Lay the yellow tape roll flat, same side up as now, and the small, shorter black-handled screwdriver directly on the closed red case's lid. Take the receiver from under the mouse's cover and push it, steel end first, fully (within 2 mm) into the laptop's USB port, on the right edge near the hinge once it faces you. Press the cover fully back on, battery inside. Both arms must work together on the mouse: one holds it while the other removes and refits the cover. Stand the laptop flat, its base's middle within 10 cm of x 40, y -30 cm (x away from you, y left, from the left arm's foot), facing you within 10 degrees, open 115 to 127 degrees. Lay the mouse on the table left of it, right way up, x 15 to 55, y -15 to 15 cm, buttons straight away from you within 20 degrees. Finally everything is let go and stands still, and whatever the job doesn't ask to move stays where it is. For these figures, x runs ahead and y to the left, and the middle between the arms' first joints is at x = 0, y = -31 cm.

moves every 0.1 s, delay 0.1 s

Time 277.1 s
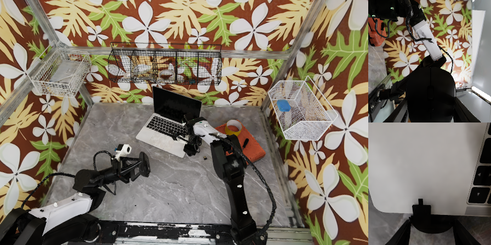C551 R510719374494600502538501592055 L463655326594478525479402496056

R501494501501500500495
R500495501501500500495
R500497501500500500495
R500498501500500500495
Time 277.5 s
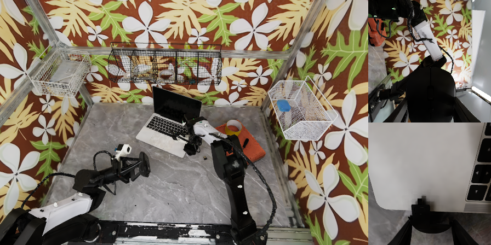C551 R510718374494600502538500592052 L463655326594478525479402496056

R500499501500500500509
R500499502
R499499503
R499499502
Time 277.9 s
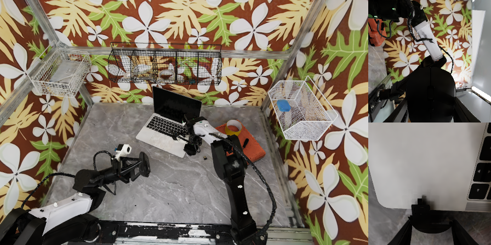C551 R511718373494600502538501592052 L463655326594478525479402496056

R499499502
R500499502
R500500502
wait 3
R498478499500502502500
R495455496499504504500
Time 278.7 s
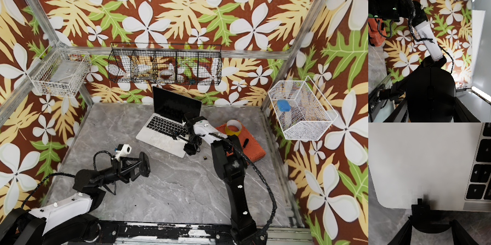C551 R510717374494600502538500592052 L463655326594478525479402496056

R488448490498509510500
R482450483497514516500
R479463474493517519500
R477476470489519521500
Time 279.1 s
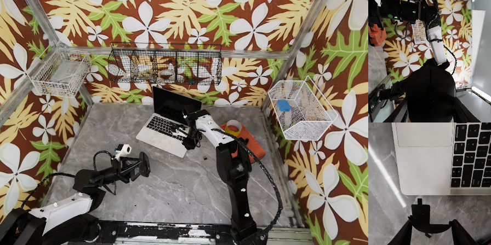C551 R507701374484599506544501590052 L463655326594478525479402496056

R476483469486519521500
R475483470486518522500
R473477472487518523500
R472472473487517524500
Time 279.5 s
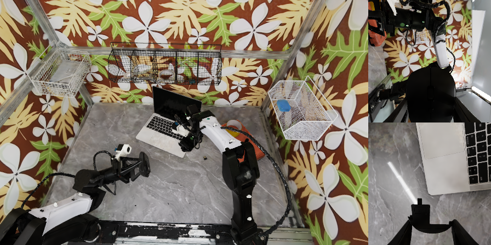C551 R502694365467595501557519580052 L463655326594478525479402496056

R472469473487517525500
R472469472486516525500
R474470470484514524500
R474468470483513524500
